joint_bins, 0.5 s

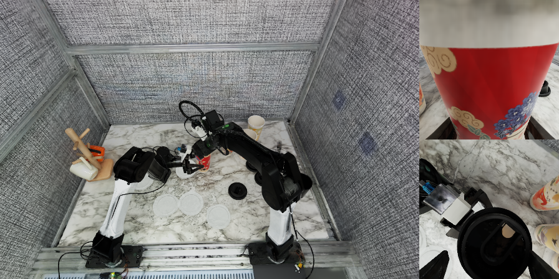R joints 32 105 92 -43 -6 -8, 390 -37 187, 41 38 -83, 67 -74 -1, 88. L joints -21 145 70 80 66 -5, 405 -20 72, 4 -100 2, -100 -4 2, 70. Camera -170 -67 874, 66 0 -75, -2 -100 -2

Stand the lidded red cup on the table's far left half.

112 121 138 94 127 132 240 137 118 143 97 105 133 190
